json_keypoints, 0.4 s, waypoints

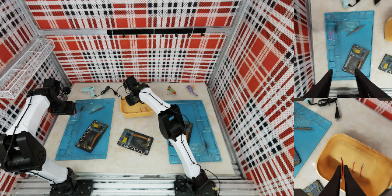R 484 33 109, 40 30 -87, 59 -81 -1, 7. L 339 361 193, 30 1 -95, 1 -100 -1, 52. Camera -135 -86 873, 65 2 -76, 1 -100 -2
{"right": {"points": [436.0, -2.4, 213.7, 475.9, 44.1, 109.6, 491.5, 22.6, 109.4]}, "left": {"points": [302.4, 359.4, 307.8, 339.1, 325.4, 193.0, 338.2, 396.9, 193.9]}}

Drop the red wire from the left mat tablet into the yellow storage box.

{"right": {"points": [442.0, -3.9, 171.7, 471.7, 40.4, 62.4, 493.6, 8.4, 62.3]}, "left": {"points": [303.5, 358.7, 306.0, 340.1, 323.6, 191.3, 339.7, 396.3, 191.9]}}
